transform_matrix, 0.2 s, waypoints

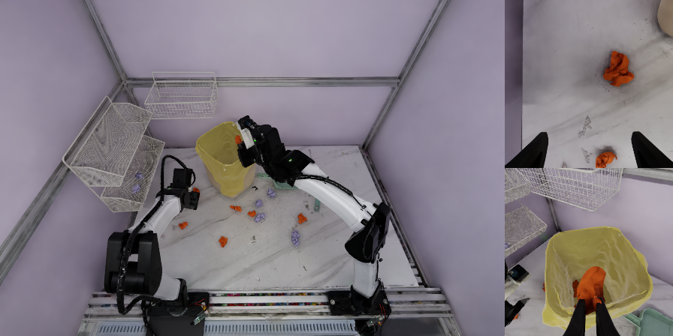R 421 90 345, 75 51 -42, 57 -82 1, 8. L 361 338 105, 50 27 -83, -4 -94 -33, 76. Camera -127 61 904, 63 -1 -78, -1 -100 0
right matrix: 0.342 0.566 0.750 0.421 0.249 -0.825 0.508 0.090 0.906 0.013 -0.423 0.345; gripper: 0.008
left matrix: 0.868 -0.039 0.495 0.361 -0.196 -0.943 0.270 0.338 0.457 -0.331 -0.826 0.105; gripper: 0.076

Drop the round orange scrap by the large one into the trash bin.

right matrix: 0.218 0.616 0.757 0.463 0.175 -0.788 0.590 0.115 0.960 0.004 -0.280 0.361; gripper: 0.004
left matrix: 0.777 0.105 0.621 0.387 -0.005 -0.985 0.172 0.317 0.630 -0.137 -0.764 0.095; gripper: 0.077
